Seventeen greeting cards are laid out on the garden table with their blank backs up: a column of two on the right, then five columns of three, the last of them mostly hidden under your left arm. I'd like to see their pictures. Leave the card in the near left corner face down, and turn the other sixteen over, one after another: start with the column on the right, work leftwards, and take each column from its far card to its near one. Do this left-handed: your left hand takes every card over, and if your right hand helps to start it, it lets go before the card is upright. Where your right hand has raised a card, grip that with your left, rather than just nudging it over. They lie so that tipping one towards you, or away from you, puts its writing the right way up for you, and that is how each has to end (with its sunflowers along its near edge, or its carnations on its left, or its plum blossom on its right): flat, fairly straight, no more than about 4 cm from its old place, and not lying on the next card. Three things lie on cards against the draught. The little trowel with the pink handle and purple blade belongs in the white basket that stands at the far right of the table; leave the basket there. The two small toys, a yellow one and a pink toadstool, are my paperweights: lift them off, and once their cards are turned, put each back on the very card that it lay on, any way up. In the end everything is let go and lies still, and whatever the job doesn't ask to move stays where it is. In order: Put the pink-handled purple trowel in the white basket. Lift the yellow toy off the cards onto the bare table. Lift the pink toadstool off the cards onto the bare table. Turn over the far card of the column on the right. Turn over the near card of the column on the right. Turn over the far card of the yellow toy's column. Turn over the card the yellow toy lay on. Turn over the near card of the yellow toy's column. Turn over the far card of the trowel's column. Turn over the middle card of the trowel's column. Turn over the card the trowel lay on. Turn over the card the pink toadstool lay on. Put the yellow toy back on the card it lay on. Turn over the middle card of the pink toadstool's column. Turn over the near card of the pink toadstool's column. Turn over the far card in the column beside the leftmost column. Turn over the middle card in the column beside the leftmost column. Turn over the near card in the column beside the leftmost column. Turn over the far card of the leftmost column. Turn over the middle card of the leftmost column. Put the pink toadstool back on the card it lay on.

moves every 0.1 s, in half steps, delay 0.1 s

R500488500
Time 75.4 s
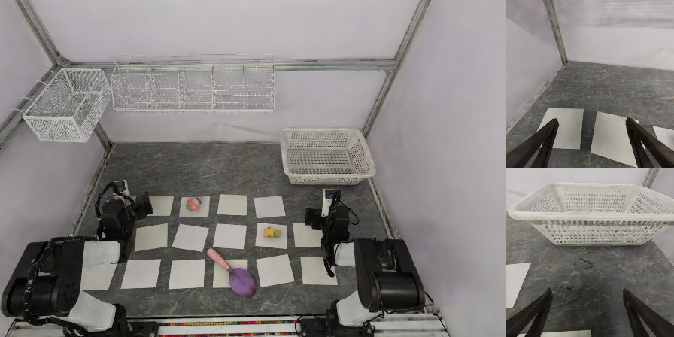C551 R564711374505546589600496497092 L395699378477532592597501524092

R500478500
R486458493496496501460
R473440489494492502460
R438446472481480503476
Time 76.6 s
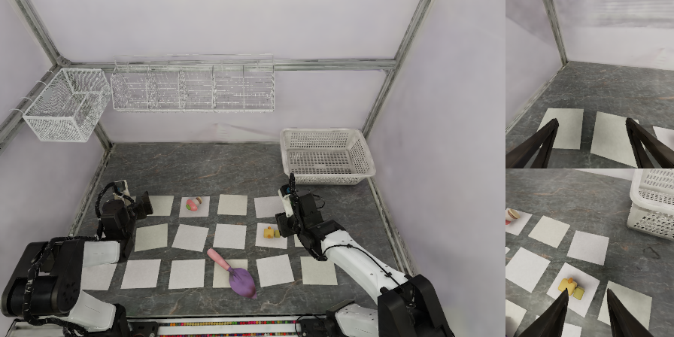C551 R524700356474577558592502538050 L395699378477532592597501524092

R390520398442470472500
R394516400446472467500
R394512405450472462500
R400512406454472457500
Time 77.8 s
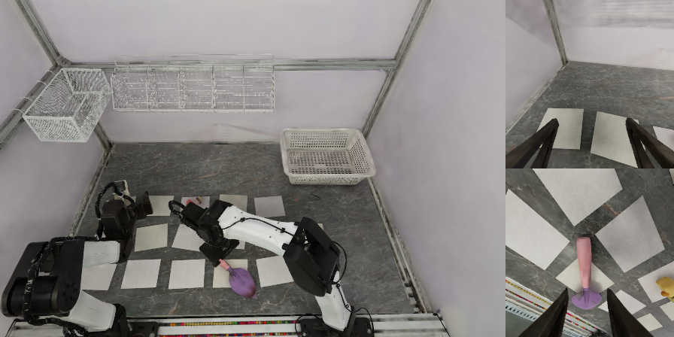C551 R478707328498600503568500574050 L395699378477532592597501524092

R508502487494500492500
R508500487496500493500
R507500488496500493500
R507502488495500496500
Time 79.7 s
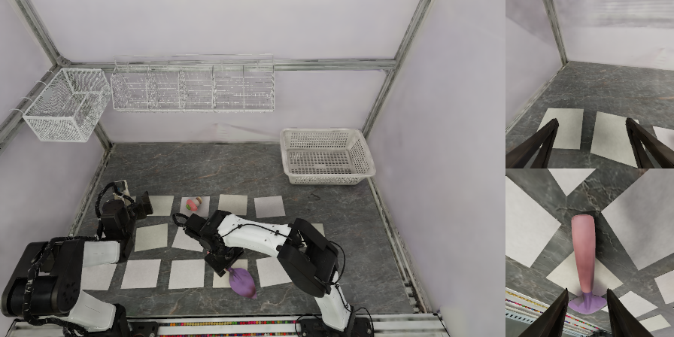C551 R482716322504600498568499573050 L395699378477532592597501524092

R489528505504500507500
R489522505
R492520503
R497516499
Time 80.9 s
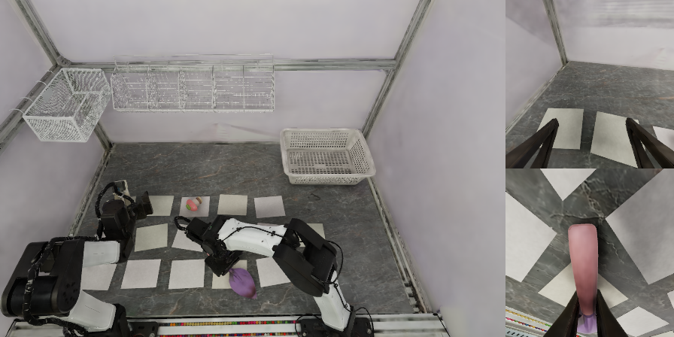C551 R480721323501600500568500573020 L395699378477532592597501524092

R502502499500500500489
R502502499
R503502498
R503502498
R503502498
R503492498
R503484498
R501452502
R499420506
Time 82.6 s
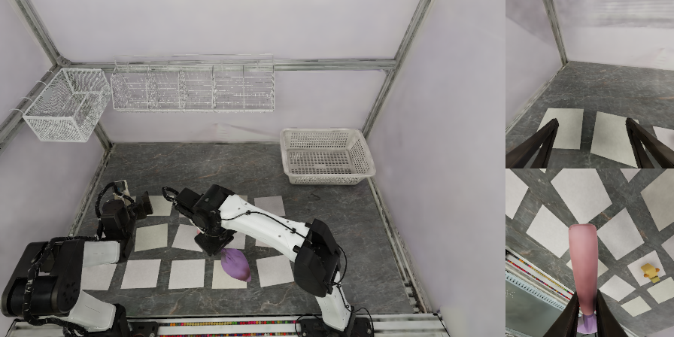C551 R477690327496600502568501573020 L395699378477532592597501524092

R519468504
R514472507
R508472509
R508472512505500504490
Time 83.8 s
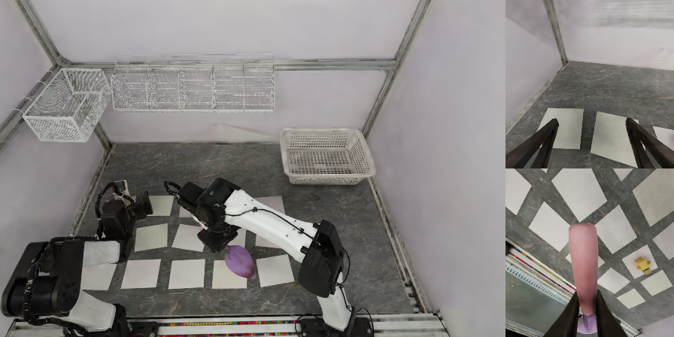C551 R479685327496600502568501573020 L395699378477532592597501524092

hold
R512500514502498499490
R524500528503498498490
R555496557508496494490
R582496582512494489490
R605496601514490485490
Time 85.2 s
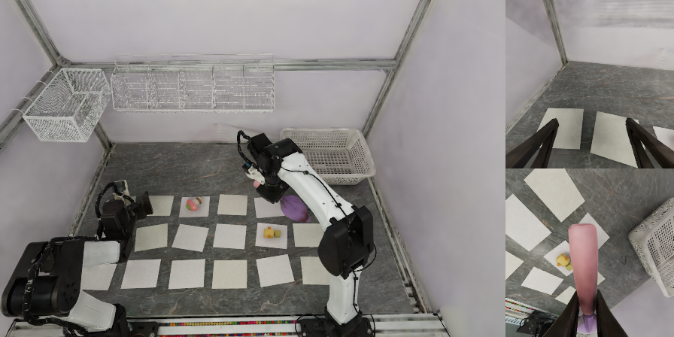C551 R522681368510597521562477575020 L395699378477532592597501524092

R603500633519480482490
R604512635515480480490
R605516634515480480490
R605514637517480479490
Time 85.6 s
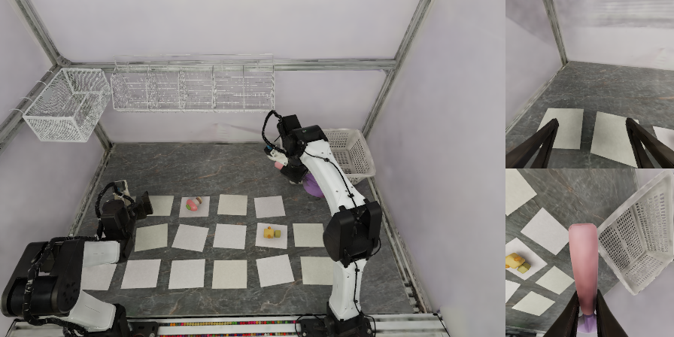C551 R541677387515594532556465575020 L395699378477532592597501524092

R603512638518480480490
R599518643523484480490
R594526646524486479490
R582548645526490478490
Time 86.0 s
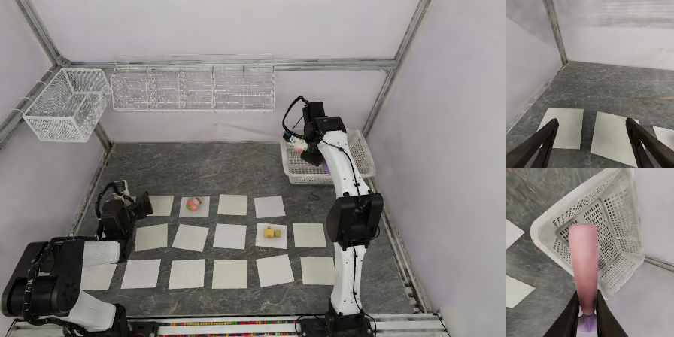C551 R559677406521588542549453574020 L395699378477532592597501524092

R572562649530492477490
R554594630522492483490
R544614615517494489490
R532634590508496497490
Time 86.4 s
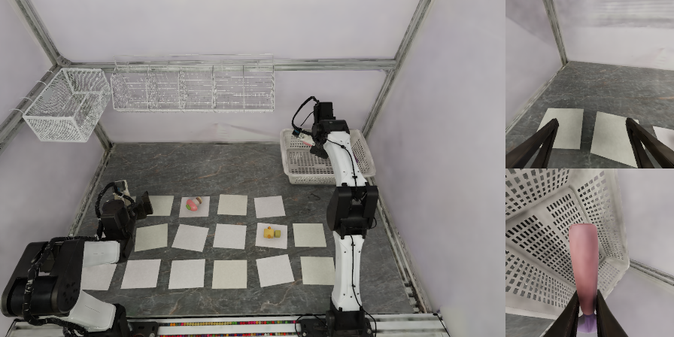C551 R570686423527582551542443571020 L395699378477532592597501524092

R523646569499498503490
R513634551497498507490
R506622542496496508490
R500584536500496507490
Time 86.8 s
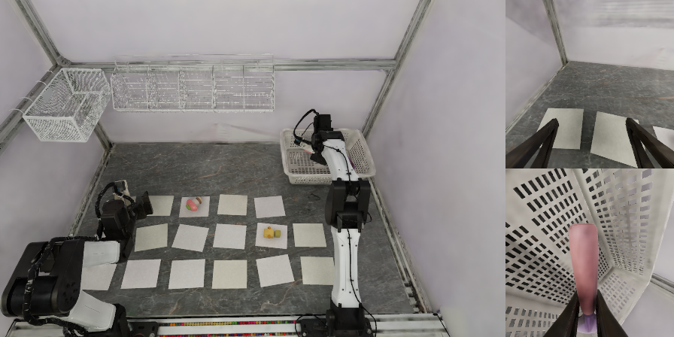C551 R575709430528584547541446573020 L395699378477532592597501524092

R499556534504498507490
R499532530506498505490
R498526526506498505490
R499528520
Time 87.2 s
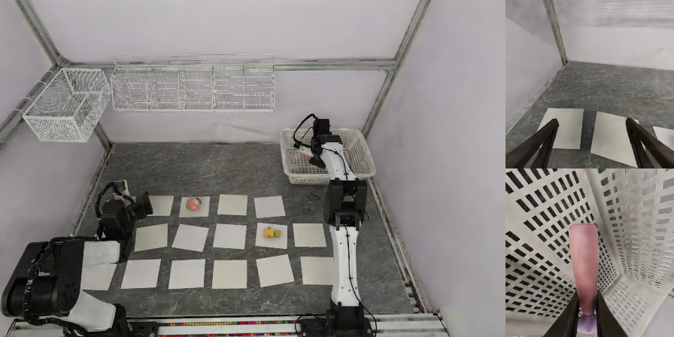C551 R575712432526584547542446573020 L395699378477532592597501524092

R498534516
R498534516502498503526
R498534516502498503526
R498532511501500502518
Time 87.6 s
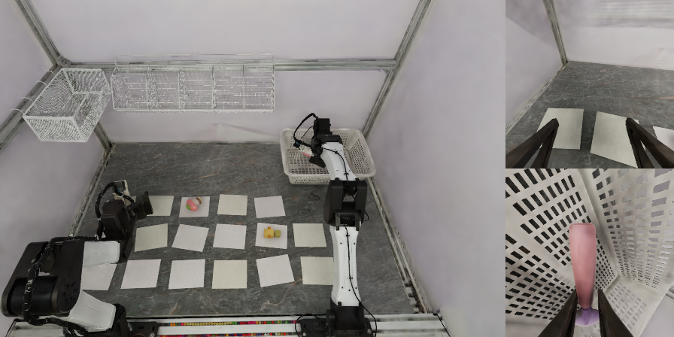C551 R575712433526584549542445573035 L395699378477532592597501524092

R499528506
R498516501
R499506498
hold
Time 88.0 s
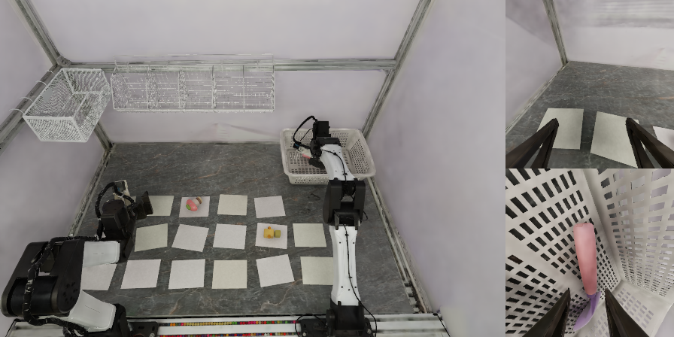C551 R575715435525584549542445572045 L395699378477532592597501524092

hold
R497490492
R495478489
R488442475 L508500502494504502478
R480406463 L518502502491508504478
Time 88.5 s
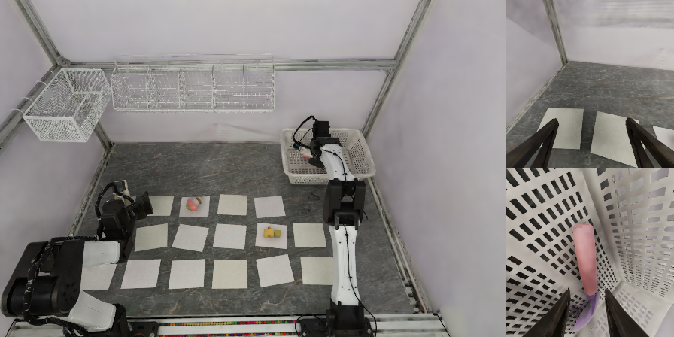C551 R575715435525584549542445573045 L395699378477533592597501524087

R471358443502500499500 L541500506478520507488
R463318431508502497500 L559490513472530512500
R445320409501500502500 L577486518464540515500
R435346394490500507500 L586498512456546518500
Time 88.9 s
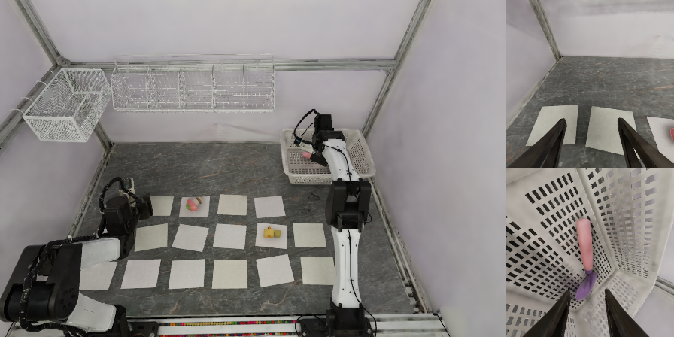C551 R572700428524584549542446573045 L400699379484541590599506515070

R426412366467500515500 L589516503449548518500
R423462344450500522500 L589524495445550518500
R414496327444494524515 L589526493445552518500
R407504317445488523515 L591532492444554517500
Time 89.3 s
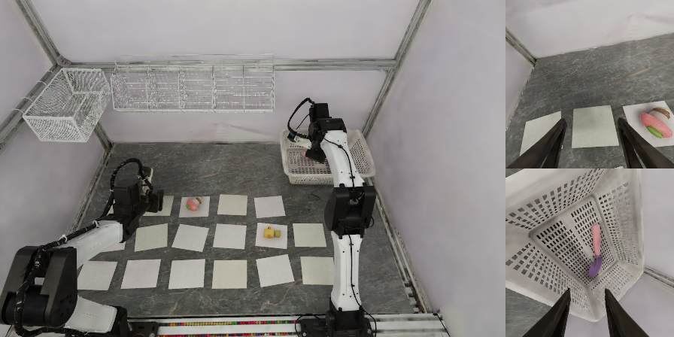C551 R562687413518590539544457579048 L413697384499557582598515491070

R401510316455480516509 L590540487442554515500
R399514327467472512500 L590538483442554515500
R399522337473468511500 L589532481446554513500
R401526350480466509500 L587528479447556512500
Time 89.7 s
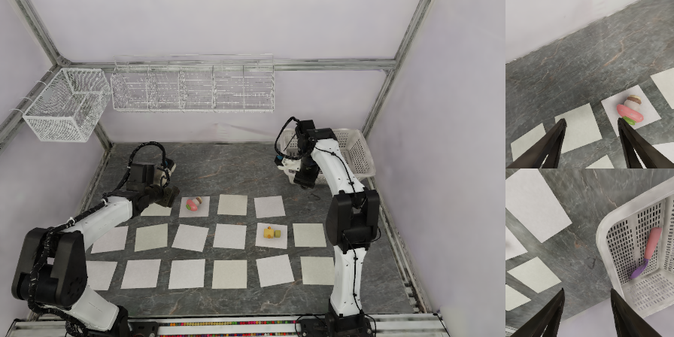C551 R548693386509598515537483591060 L427699386513575565591517462070

R403528360482464510500 L586526478446554510500
R406532361482464510500 L585526476446554510500
R417536378484468508500 L573534472451548506500
R429540391486472507500 L561542466457542505500
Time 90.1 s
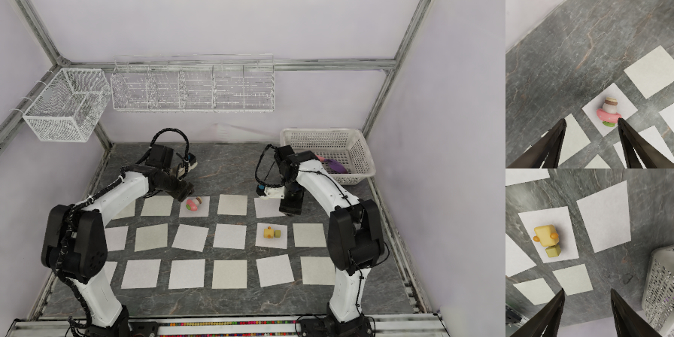C551 R533701364504600504520495598060 L441701389523587544578511438070

R453534428493482507500 L537548463465530502500
R473526453496490505500 L524542467474520501500
R488506479501496504500 L515526475483514500500
R492492488 L512510485490508500500
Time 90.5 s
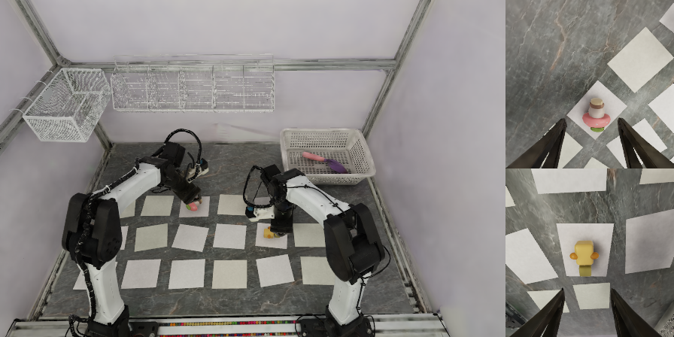C551 R525709353502600498510501599060 L446707386525593527569502427070

R494486487 L512502489493506497500
R496486483 L512500492496506498500
R498486479 L512500492496506498500
R498484479 L510502493496506498500
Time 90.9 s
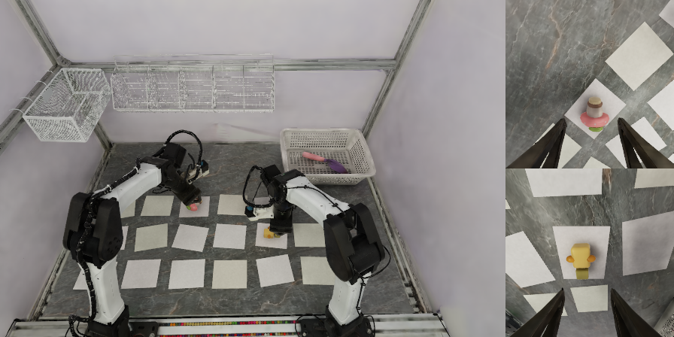C551 R525709354501600500510500600060 L446708386525593525568502426070

R500486478 L510500493496504498500
R502490482 L507502496
R504498488 L503504498
R504502492
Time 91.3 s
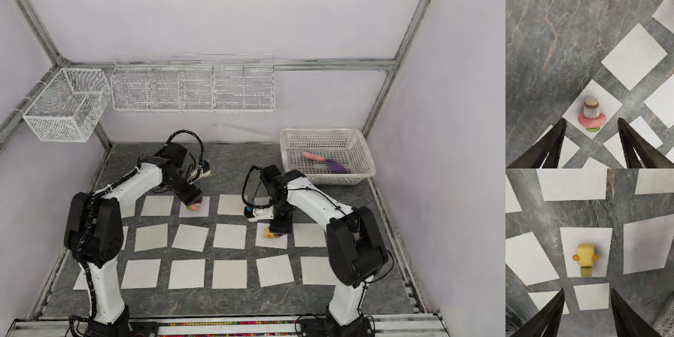C551 R524707352500600500509500600060 L447708385527593523566500425070

R502502496
hold
hold
hold
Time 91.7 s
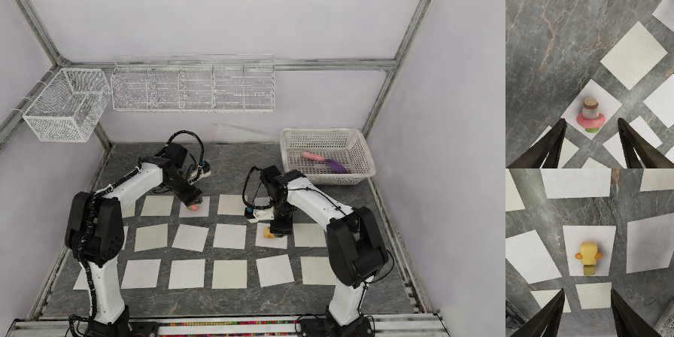C551 R525707351500600499509501600060 L448708385527594523566499425070

hold
R499510503 L498506501
R499518503 L498514501
R499534503 L499532503500498500500
R499550506 L501550502
R497558509 L499566498
R496562515 L498572497498496501500
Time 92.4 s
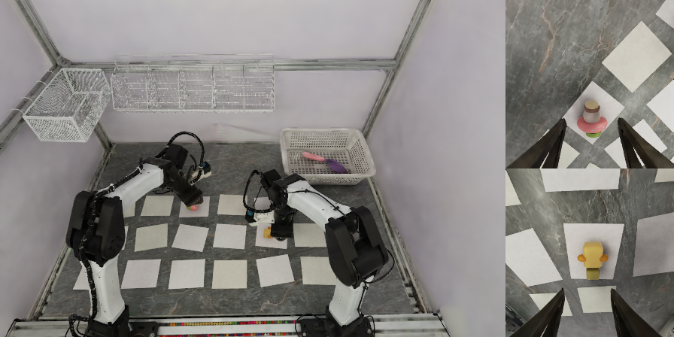C551 R526711350501600498509502600060 L448711385527593523566500425070

R492554517 L499556498
R492542517 L499540503
R494530516 L499528503
R496526515 L498524501
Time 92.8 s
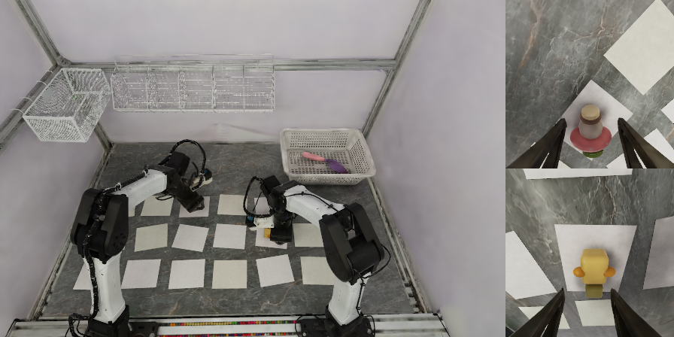C551 R525718350501600498509502600060 L448719385527594523566499425070

R496522512 L496522498
R497518509 L497520495
R498514508 L497518495
R499514506 L496518493
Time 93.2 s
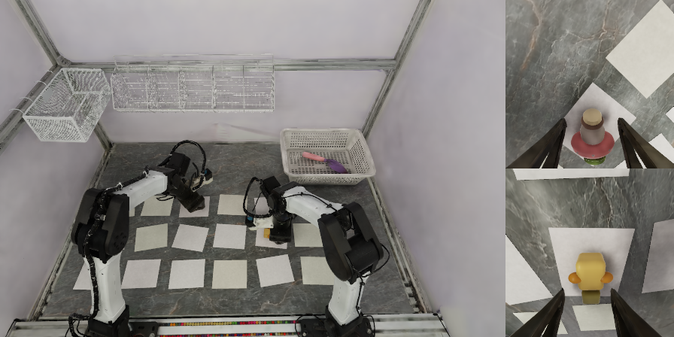C551 R525719351500600499509501600060 L448719386527593524566500425070

R499514506500502500460 L494518492
R499514506500502500460 L494518492
R499510506498502501468 L496514493
R501508504500500500488 L496508498
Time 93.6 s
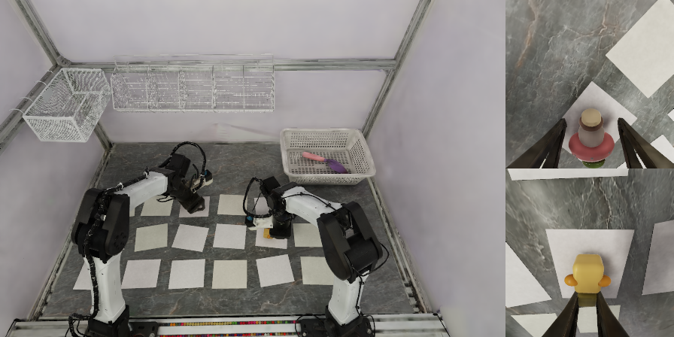C551 R525720351500600500509500600021 L448721385527593523567499425070

R501506504500500500489
R499506503500500500490
R499506503498500501490
R500506500
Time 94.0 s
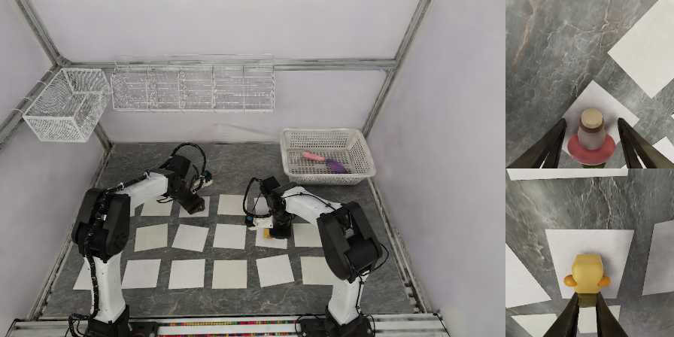C551 R525720351500600500509500600020 L448722385526594524567500426070

R500506500
R499506498 L500498500500500500460
R499506498 L500498500499500498460
R499506498 L500498500499500498460
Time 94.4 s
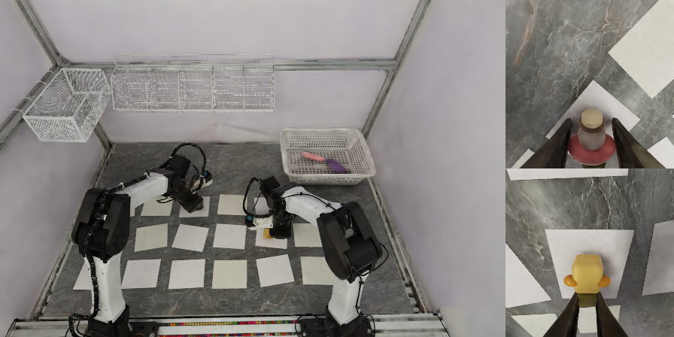C551 R525720351500600499509500600020 L447722385526594524567500426055

R499506498 L500498500500500500460
R499506498 L500498500500500500460
R499498498
R499492498
R497470499
R496448501
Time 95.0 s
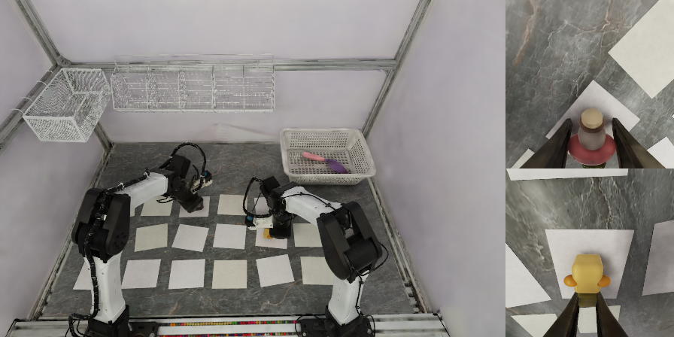C551 R525720351500600499509501600020 L447722385526594524567500426055

R498424501 L500492500
R500408500 L500484500
R504412495 L500462500
R505420489 L501440502
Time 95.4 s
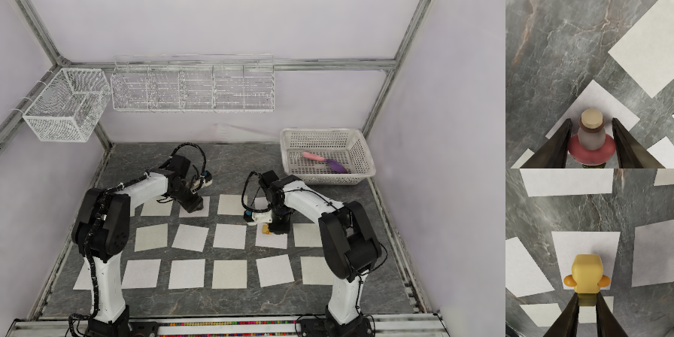C551 R524714353500600498510502600020 L447722384526594523567499426055

R508436487 L502418503
R507450488 L502400506
R506460491 L502404503
R504460495506500501490 L503410501505500497490
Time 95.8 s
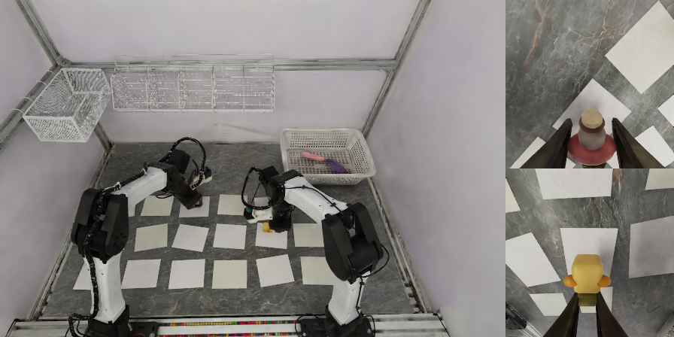C551 R524710352501600496510504599020 L447714385525594521567499426055

R502462499507500503490 L502434499
R503462501507500503490 L502452496
R502466503507500503490 L501462497
R501478502 L503462501508500497490
